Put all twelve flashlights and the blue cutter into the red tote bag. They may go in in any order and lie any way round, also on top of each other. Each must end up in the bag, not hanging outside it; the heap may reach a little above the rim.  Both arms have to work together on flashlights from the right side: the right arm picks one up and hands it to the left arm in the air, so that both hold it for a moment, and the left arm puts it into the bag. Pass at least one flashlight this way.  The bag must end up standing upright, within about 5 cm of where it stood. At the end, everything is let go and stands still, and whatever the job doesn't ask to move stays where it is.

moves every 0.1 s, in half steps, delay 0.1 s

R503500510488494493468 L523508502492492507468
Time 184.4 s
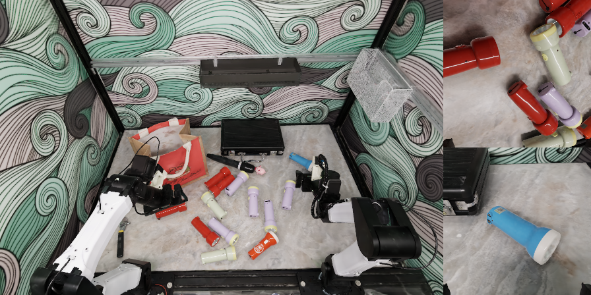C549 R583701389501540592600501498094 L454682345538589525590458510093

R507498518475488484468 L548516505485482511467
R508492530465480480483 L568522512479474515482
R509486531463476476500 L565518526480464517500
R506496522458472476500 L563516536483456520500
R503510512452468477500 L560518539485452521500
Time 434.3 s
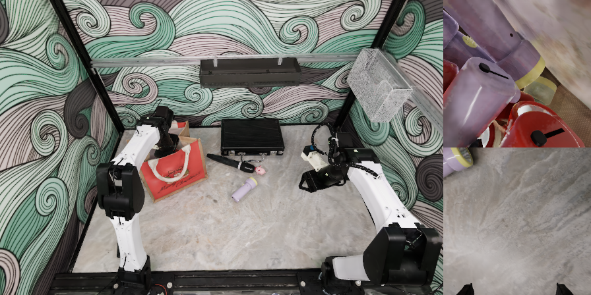C549 R569681361470591528591519537058 L442688405500595531524470592051

L490488483504516525500
L482458487510524537500
L474422488516530546500
L465380497517534547500
L460338508521536545500
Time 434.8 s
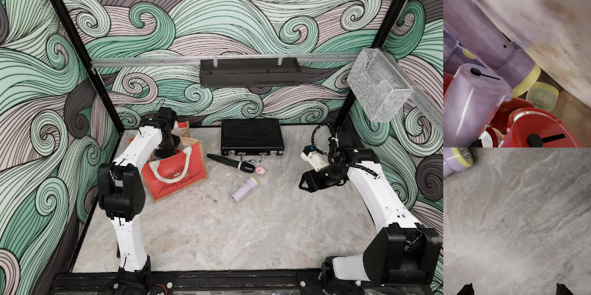C549 R569681361470591528591519537058 L440687404489594531538475589052

L467346515524528532500
L488336516527532527500
L508344499518536526500
L535340486518544526500
L558348475518552523500
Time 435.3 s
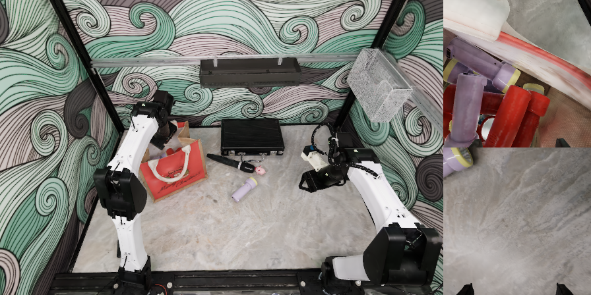C549 R569681361470591528591519537058 L440662407484589542558475577052

L568388458509552521500
L565414458507550520500
L562438459507546518500
L564446460508546516500
L569444466511548513500
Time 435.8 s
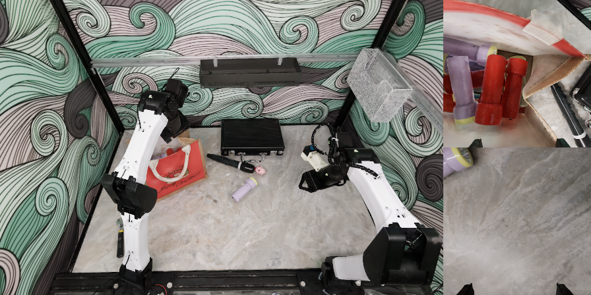C549 R569681361470591528591519537058 L455653398489590542581485556052

L574442470515550511500
L577450472514550508500
L579462474511552508500
L579470476510554507500
L580478479507554508500
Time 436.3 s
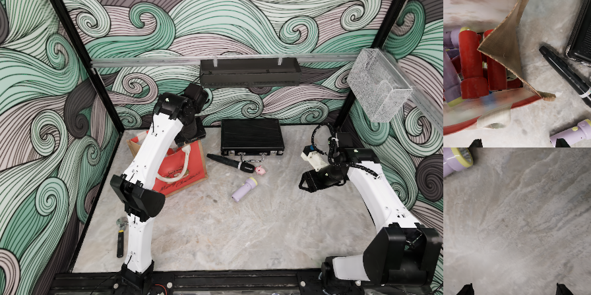C549 R569681361470591528591519537058 L471653391494591540596494529052

L579488484507556508500
L579492486506556505500
L575500488505556504500
L574506494503556502500
L572520500500554503500
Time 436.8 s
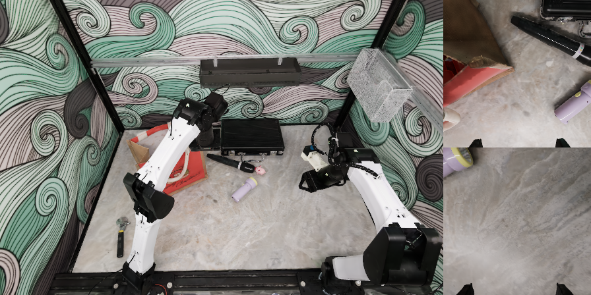C549 R569681361470591528591519537058 L484661386499595532600502496052

L571524505500554503500
L566526504502552501509
L564524504502550497509
L562524506504546495505
L563532509503546492500
